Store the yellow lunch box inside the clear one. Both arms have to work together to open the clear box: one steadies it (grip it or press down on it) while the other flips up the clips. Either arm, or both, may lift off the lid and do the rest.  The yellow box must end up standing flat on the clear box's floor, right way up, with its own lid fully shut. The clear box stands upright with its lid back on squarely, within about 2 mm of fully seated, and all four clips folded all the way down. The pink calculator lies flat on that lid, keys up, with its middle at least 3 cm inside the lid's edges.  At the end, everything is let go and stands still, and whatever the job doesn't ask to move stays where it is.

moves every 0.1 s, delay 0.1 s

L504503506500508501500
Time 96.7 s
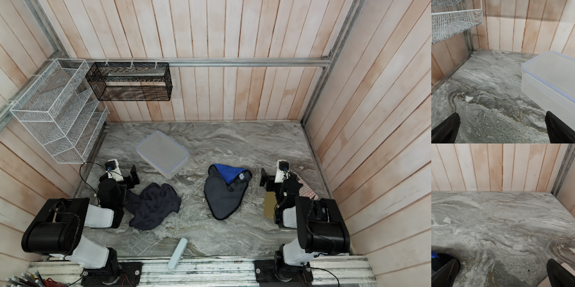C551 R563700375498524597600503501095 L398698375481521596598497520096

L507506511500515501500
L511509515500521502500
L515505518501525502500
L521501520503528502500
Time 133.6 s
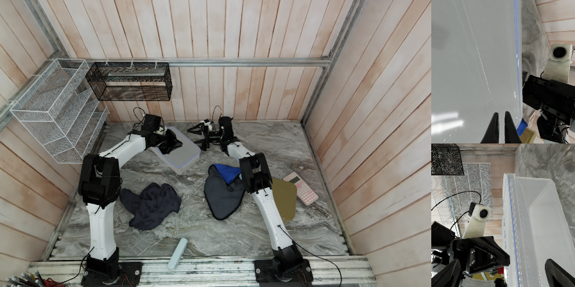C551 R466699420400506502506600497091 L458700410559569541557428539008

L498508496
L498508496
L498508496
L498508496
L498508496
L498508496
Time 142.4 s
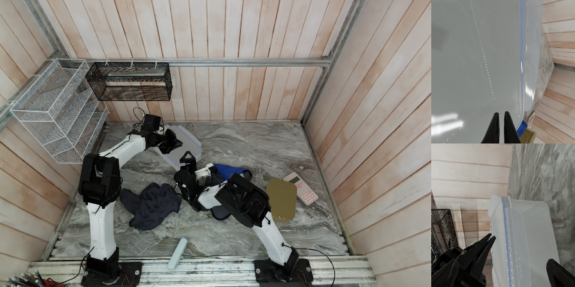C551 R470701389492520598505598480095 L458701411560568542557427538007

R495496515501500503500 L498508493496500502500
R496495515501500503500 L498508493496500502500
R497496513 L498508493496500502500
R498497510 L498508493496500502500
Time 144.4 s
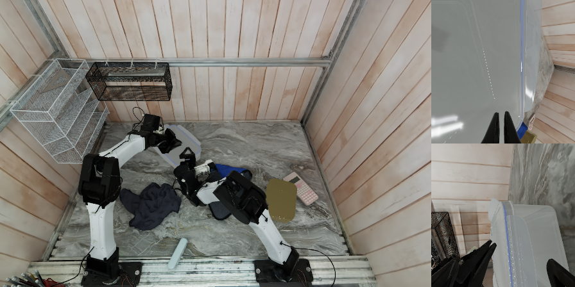C551 R469701394492520598504598480095 L457700412559569543557427538007

R499497500 L502508490495501501500
R499498499 L502508490495501501500
R500498500 L502508490495501501500
R499498499 L502508490495501501500
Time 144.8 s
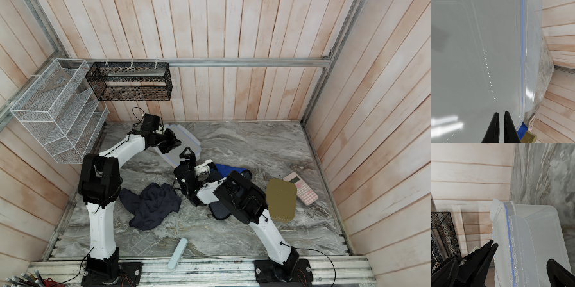C551 R469701394492519598503598481095 L457700412558569543557427538007

L502508490495501501500
L502508490495501501500
R500499500500500500484 L502508490495501501500
R500499500500500500484 L503509490495501501500
R500499500500500500460 L503509489495501501500
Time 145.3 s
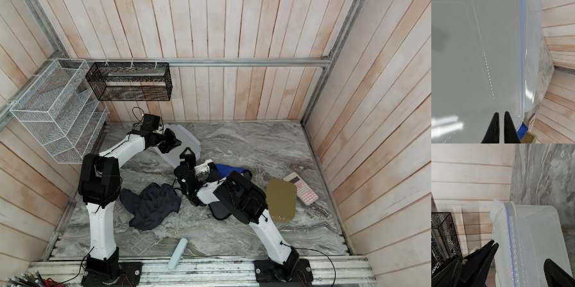C551 R469701394492519598502598481085 L456700412558569544557427538007

R500500500500500499460 L503509489495502501500
R500500500500500499472 L502509489495502501500
R501492501501501501491 L502510488494502501500
R501489501 L502510488494502501500
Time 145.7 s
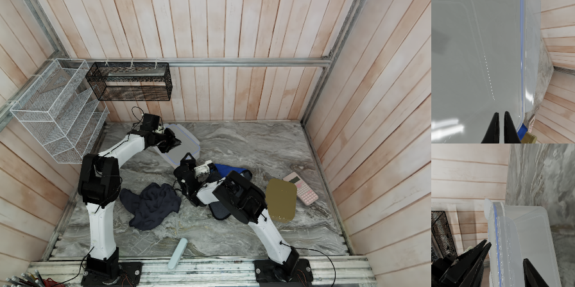C551 R468703394491521597505598479040 L456700413558568544557427538007

R501489501502501502500 L503510488494502501500
R501489501502501502500 L503510488494502501500
R501489501502501502500 L503510488494502501500
R506488495502501502500 L503510488494502501500
R512488489502501502500 L503510488494502501500
R517488484502501502500 L503510488494502501500
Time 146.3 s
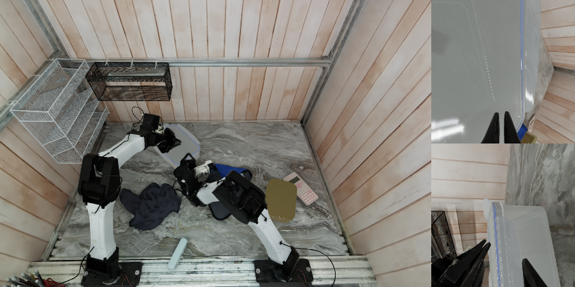C551 R469704394491521597505598479039 L456700413558568544557427538007

R520487483502502502500 L502510488495502501500
R518488485502502502500 L502510489495501501500
R512490489502502501500 L502510489495501501500
R511495489 L502505491496501500500
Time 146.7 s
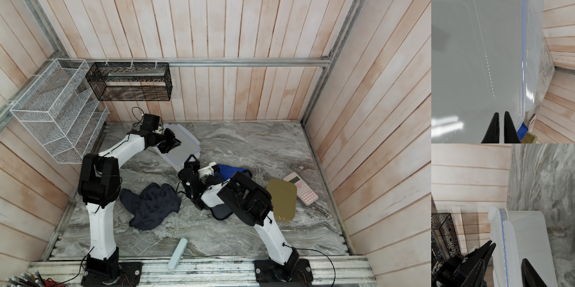C551 R473699390491519598502598481038 L456700412558569544557428538007

R511510487498500496500 L502503492496501500500
R513526484494500492500 L502500493497501500500
R513539483491500488500 L502498495
R513544483490500486500 L501495496498501500500
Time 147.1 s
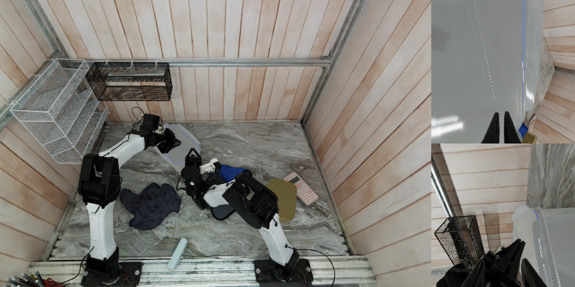C551 R474688390491509599491599490038 L456700412558569544557428539007

R512543482489499486500 L502493497
R511541484490499486500 L502493498
R509540486490499486500 L503493498
R507541488490499486500 L503493499
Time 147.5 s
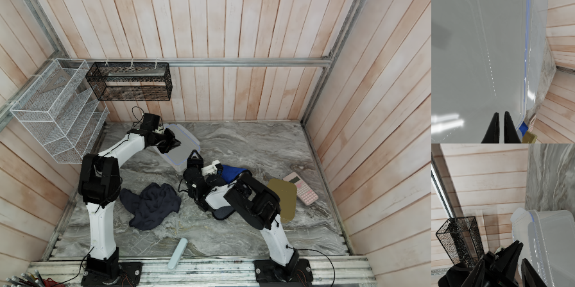C551 R476689388491509599490599490038 L456700412557570542558429540007

R507543488489499486500 L504493499
R507543488489499485500 L504493499
R507543488489499485500 L504493499
R505539490490499486500 L503493500
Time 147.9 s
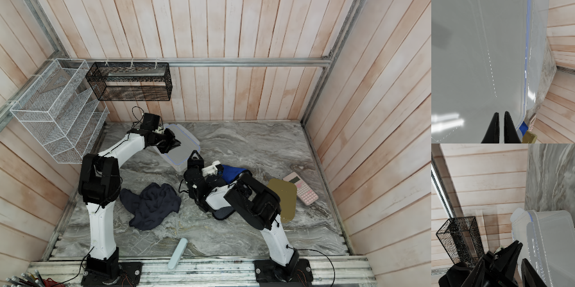C551 R477690387491510599492599489038 L456700412557571542558429541007

R504531493492500489500 L502493501
R503524496494500491500 L502493501
R503519498495500493500 L502493502
R502516499496500494500 L502493502
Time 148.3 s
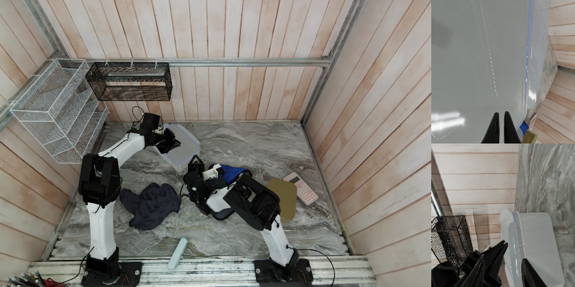C551 R477695385491516598498599484038 L456700411557571541558430541007

R501512499497500496500 L502494502
R501508500498500497500 L502494502
R500505500 L502494502
R500503500 L502494502
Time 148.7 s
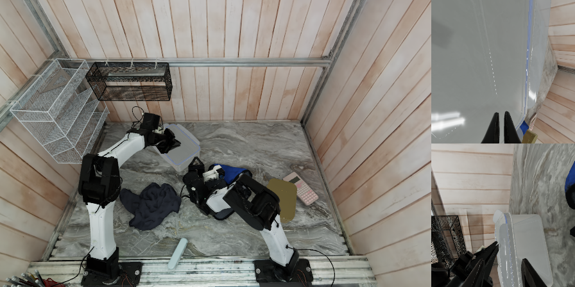C551 R478698385492519598502598481038 L456700411557571541558430541007

L501494503
L501494502
L501495502
L501495501
L501495501
L501496501
L501496501
L501496501
L501496501
L501496501
L501496501
L501496501
L501496501
R494506497501497498511 L502484503500503498500
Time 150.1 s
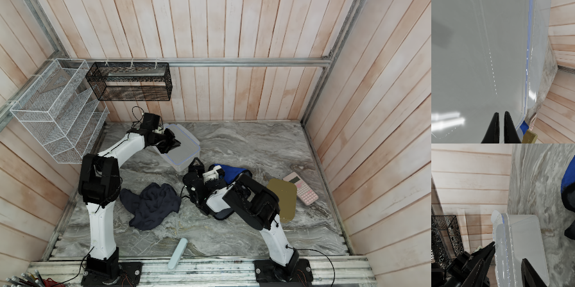C551 R478699385492520598503598481038 L456700411557571541558430541007

R488513494501493496511 L504472505498507497500
R485515492502492495519 L494464499503505492500
R484513490502491495513 L484467490508502488500
R487505492502493497507 L479484483505500489500
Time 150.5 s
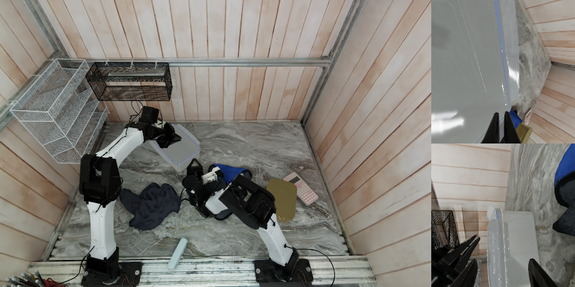C551 R476703384489519598508598482057 L457693411561569539558428538007

R488501494503493498511 L473476485511497486512
R488502495503493498511 L474464491518496483512
R489504495502494497506 L477464490518497484507
R492502502501495498500 L475461493520496483509
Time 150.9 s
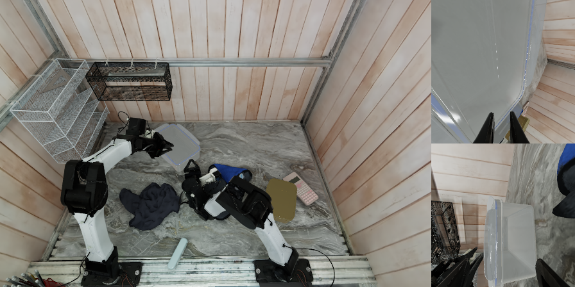C551 R473704382486517598512598485070 L447695401565563542549423540018

R494497509502497500500 L474460493522496482509
R496495512502498502500 L477465491519497483505
R496497514501498501500 L475465491519496482509
R497499515499498500500 L475463492519496481509
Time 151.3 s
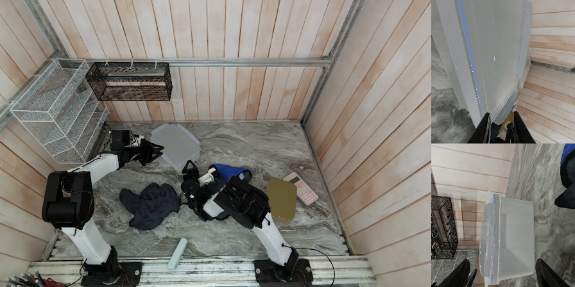C551 R471705382484516597514598486070 L438692395570549553535413534028

R498499513 L481467493516498484505
R497501513 L483470495514497483508
R496503513 L485473497512498482508
R497503512 L489477496510498485500
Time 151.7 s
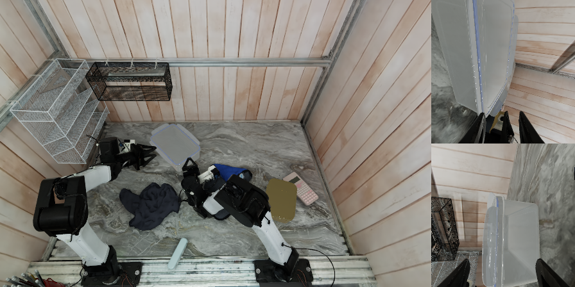C551 R471704385483516597513598486070 L432690392572534560519406529040

R497502513 L489481499506498484506
R497501513 L492484502505498483506
R497501512 L493490502503498484500
R497500511 L493497504499497484506
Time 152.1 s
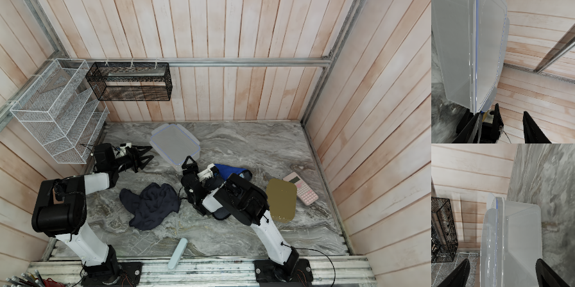C551 R470704388483516597513598486070 L429688390574522564504404528047

R497499509500499500500 L494496506498497483506
R497498509 L494493507498497484500
R497497506500499501484 L493494508498497484506
R498496504500499502484 L493495507497496484506
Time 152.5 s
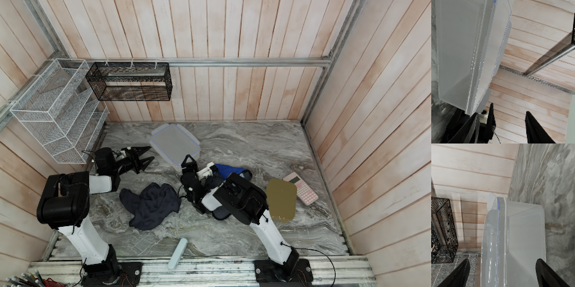C551 R470704389483516597513598486067 L428690392574515566489406534053

R499494503501500502491 L493496507497496484500
R499494503501499502460 L493496505498497488500
R499494503501500502460 L493493504501498492500
R500496504500500501463 L494492503502498496500
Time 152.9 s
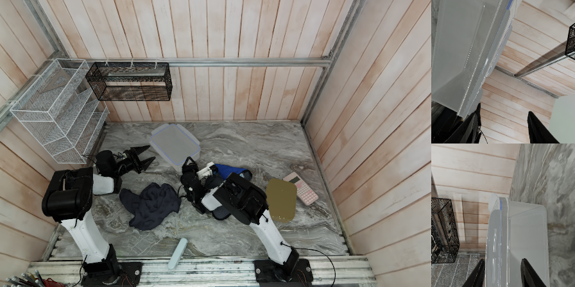C551 R470703389483514598512599487027 L428691393574510567476411539057

R500500503499500500483 L494494502503498497500
R501500504499500500494 L494496502502499498500
R501498504499500500494 L494497502502499499500
R500498503499500500494 L495498502
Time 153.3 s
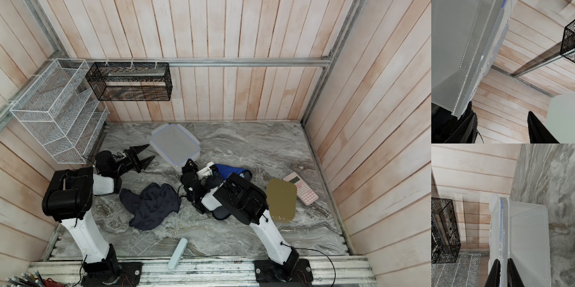C551 R470703389483514598512599487006 L427690393573507568474411538057

R499498502 L497499501
hold
hold
hold
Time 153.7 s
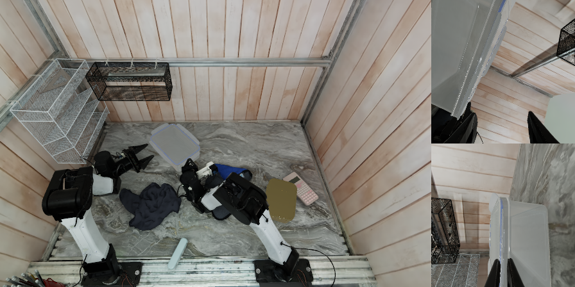C551 R469703390484515597512598487006 L426690394572506569473411537057

hold
R500485501501499502494
R499471501
R497454504
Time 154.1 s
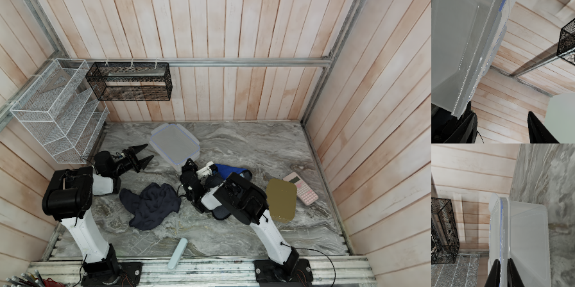C551 R469703390483516597513598486006 L426690393573506568473411537057

R494438505503500504494
R491434509504500504494
R490440510503500503494
R491456509
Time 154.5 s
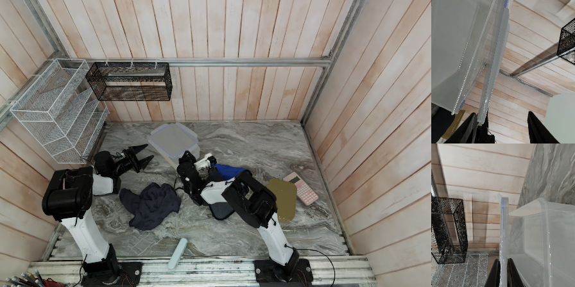C551 R467688392483515597511598487006 L426690393573506568473411537057

R491467508499500499494
R495478505
R498482502
R501486500
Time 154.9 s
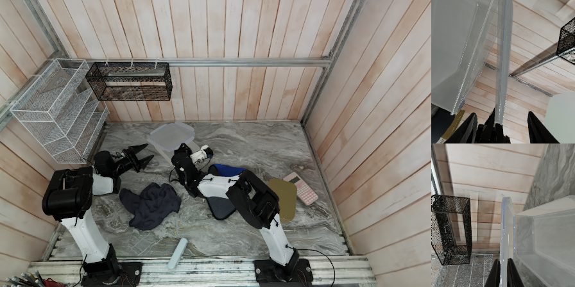C551 R464681395483517597513598485006 L426690394573506568473411536057

R501485499503500503494
R501483500504500504494
R501482500504501504494
R500482500504501504494
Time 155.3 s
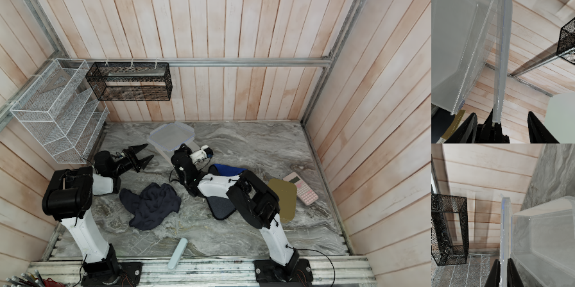C551 R464682395483519597515597484006 L426690394573506568473411537057

R500484500504501504494
R500487500503501503494
R500492500
R500496500
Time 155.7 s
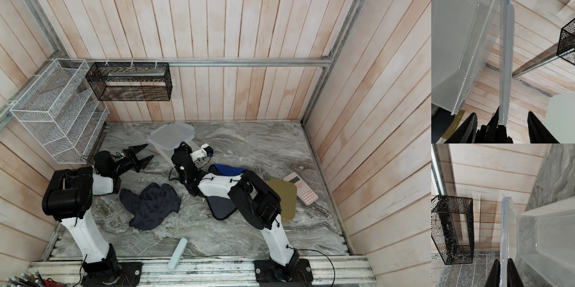C551 R465679395482516597512598486006 L426690394573506568473411537057

hold
hold
hold
hold
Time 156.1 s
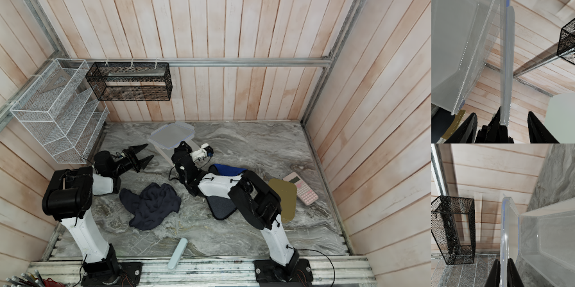C551 R465678395483515597512598487006 L426690394573506568473411537057

hold
hold
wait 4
L510500511501498501500
L518500520502497501500
